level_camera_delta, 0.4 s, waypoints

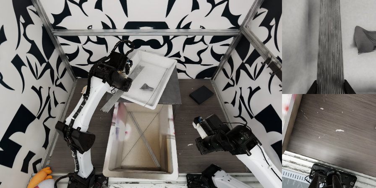R 284 684 232, -9 96 25, 95 0 32, 20. L -72 588 509, 23 85 48, 90 0 -43, 35. Camera 903, 1 79 61, 100 -1 0

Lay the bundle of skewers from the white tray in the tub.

R500500500500500500501 L450481364513501493494
